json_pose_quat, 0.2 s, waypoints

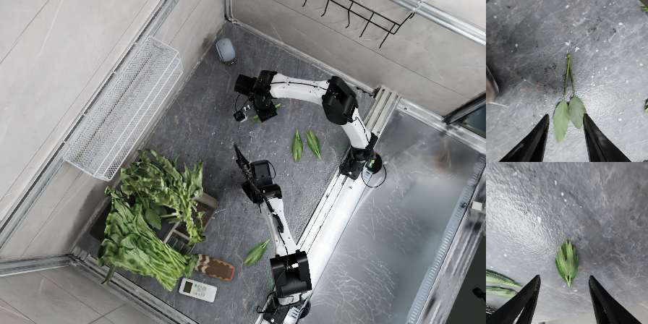R 413 -254 60, -2 -2 -100, 85 -52 -1, 70. L 302 11 81, 31 -15 -94, -39 -92 2, 50. Camera 235 199 1312, 11 -19 -98, -86 -50 0
{"right": {"position": [0.413, -0.254, 0.060], "rotation": [0.002, 0.872, 0.489, -0.012], "gripper": 0.070}, "left": {"position": [0.302, 0.011, 0.081], "rotation": [0.044, 0.965, -0.195, 0.171], "gripper": 0.050}}

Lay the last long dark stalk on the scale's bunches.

{"right": {"position": [0.413, -0.255, 0.058], "rotation": [-0.006, 0.870, 0.494, -0.009]}, "left": {"position": [0.300, 0.010, 0.058], "rotation": [0.027, 0.969, -0.190, 0.158]}}
